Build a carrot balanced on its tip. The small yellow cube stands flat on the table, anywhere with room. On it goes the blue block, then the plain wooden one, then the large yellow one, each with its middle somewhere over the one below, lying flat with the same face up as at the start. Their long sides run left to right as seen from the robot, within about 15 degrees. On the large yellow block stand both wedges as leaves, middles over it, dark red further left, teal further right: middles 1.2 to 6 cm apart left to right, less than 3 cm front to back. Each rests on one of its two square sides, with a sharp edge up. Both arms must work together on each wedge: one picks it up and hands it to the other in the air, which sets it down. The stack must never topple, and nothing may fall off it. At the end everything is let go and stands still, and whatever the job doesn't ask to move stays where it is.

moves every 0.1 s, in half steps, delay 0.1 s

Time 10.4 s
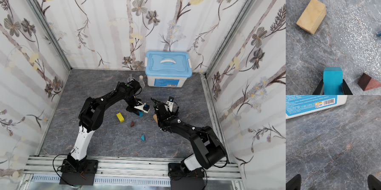C557 R551724364530564571591504458094 L505728362542588477455498411024

R484512460479544506500 L455470582500472497490
R482512459479542506500 L454478579498474499490
R485512456479542503500 L452484579498472499490
R486510454479542503500 L450486581498472499490
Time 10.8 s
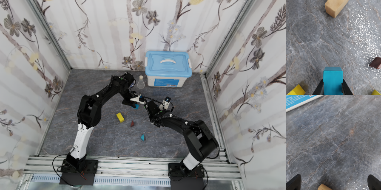C557 R544725362536572559582506443094 L498726374545588483466499406024

R485508456479540503500 L453486578500474497490
R498506462484528500500 L467486555500480497490
R498506459483526501500 L471490547500482497490
R497508461482526500500 L477494540500482497490
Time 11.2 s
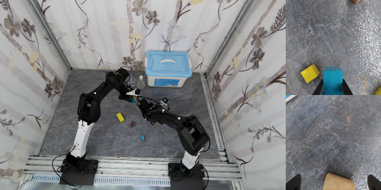C557 R540726359540577549572507431094 L492727383546588487476498403024

R484506466482524503500 L478494544503482497490
R486504467483522501500 L476494545503482497490
R495504465483520499500 L477492546504482498490
R504502470485514496500 L485486540505486497490
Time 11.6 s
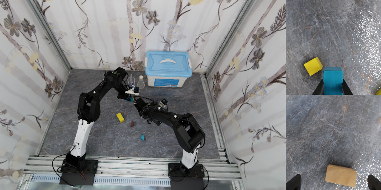C557 R536726357540582541564507424094 L489729387547588489483496402024

R503504471485514496500 L489486535505486497490
R502502473485514496500 L490486531505486497490
R496502473484516497500 L489488535505482497490
R495502472483518499500 L485490540507480495490
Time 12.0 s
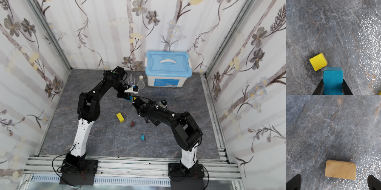C557 R534727356541584536559506420094 L488729389547588491487496401024

R496502471483518499500 L483492538505480497490
R502502470484516497500 L485492534505484497490
R508500472487510494500 L488490527505488497490
R512500473488506490500 L490490521505492497490
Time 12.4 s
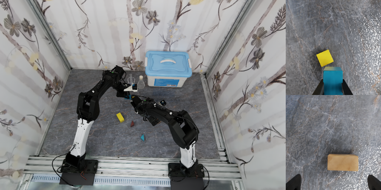C557 R532727355539587530553505415094 L487729392547588494493496400024

R514498478491504489500 L493490518505494497490
R513498482491502489500 L491490516504494498490
R513498482491500489500 L491488516504494498490
R513498485492500491500 L493490515504494498490
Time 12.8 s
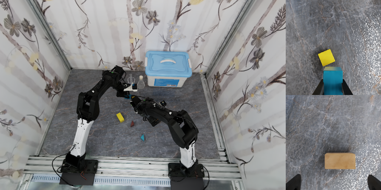C557 R532727354541587528552503414094 L487729392547588494495497400024

R510498488494500492500 L495490512504496498490
R508498491497500495500 L499490507
R505498497 L502490501
L503490500
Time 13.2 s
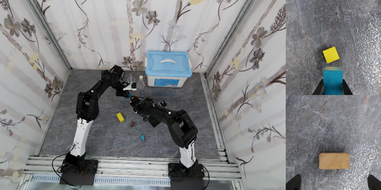C557 R533727352543587525552499414094 L486729394548588496497498400024

L501492498
L501492498
L501492498
L501492498
L501492498
L501492498
L501492498
L501492498
L516492500
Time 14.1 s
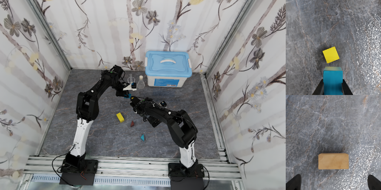C557 R533727352544586525552499414094 L486729394548588496497497400024

L531494500
R505520504 L541496503
R509536508 L551498504
R509536508 L543506502
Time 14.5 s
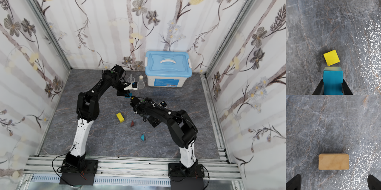C557 R533728352544586526552499414094 L488727394548587498497499400024

R509538511 L533524499
R510538513 L524540499492498504490
R513540513 L523546501492498504490
R511536512 L521548500492500504490
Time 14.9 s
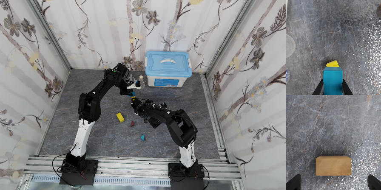C557 R535733353544586526552499414094 L494724395550587501497502400024

R508530509500496500500 L518554497492500504490
R508528509 L514554499492500504490
R509526508 L510556501493500502490
R509526511 L510560501493500502490
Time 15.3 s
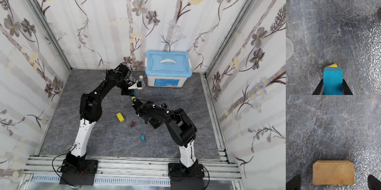C557 R536737353543586527553500415094 L495725394550587500497502400024

R509526511 L511564499492500504490
R508524506 L510564498492500504490
R506518505 L508560496492500504490
R506514502 L508556496492502504490
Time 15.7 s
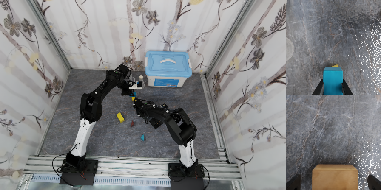C557 R536739354543586527553500415094 L496726395550587500498502400024

R506512502 L507554495492502504490
R506512502 L507552495492502504490
R507510501 L507550495492502504490
R506510500 L507544495493502505490
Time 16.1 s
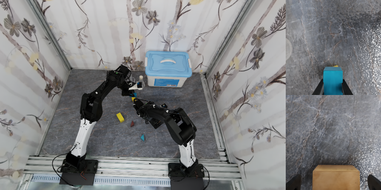C557 R537739355543586527553500415094 L496730395549587499497500400024

R503506500 L504526498
L503502503
L500496503
hold
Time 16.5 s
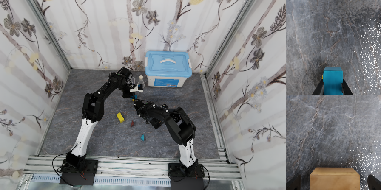C557 R537740355543586526553499415094 L497734394548588497497499400024

hold
hold
hold
hold
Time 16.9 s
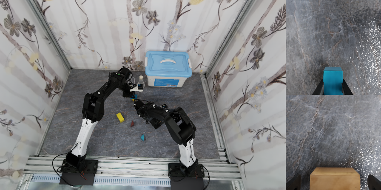C557 R537740355543586526553499415094 L497733395548588498497499400024

hold
hold
hold
R500498500500500500460 L500500500501500498540
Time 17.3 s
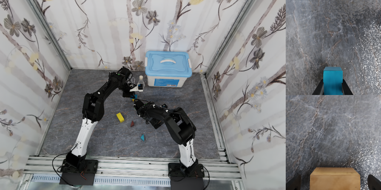C557 R537740355543586526553499415094 L497733395548588497497499400024

R500498500500500500460 L500500500501500498540
R500498500500500500472 L498500499498500499529
R500500500500500500489 L500502497498500499505
R500498500500500500489
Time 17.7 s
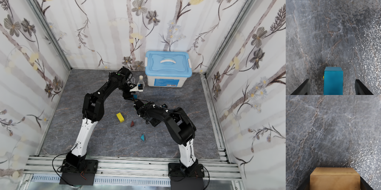C557 R537740355543586526553499415059 L497733395548588497497499400066

R500498500500500500490
hold
hold
L494486500
